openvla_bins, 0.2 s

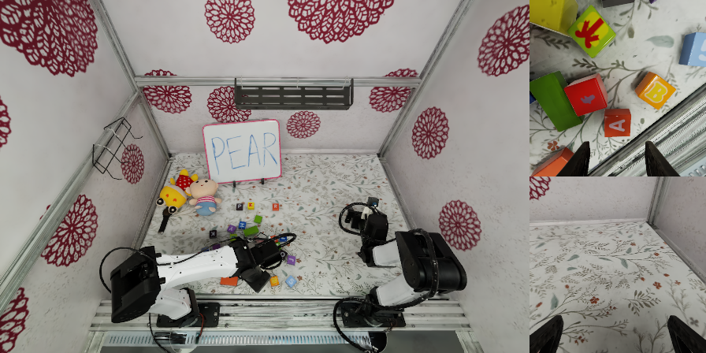R 402 136 928, 21 -51 84, 98 14 -16, 93. L -26 353 783, 14 59 80, 73 49 -48, 47. Camera 884, 0 -64 -77

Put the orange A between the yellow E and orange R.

128 128 128 128 128 128 255 128 128 129 128 127 129 130
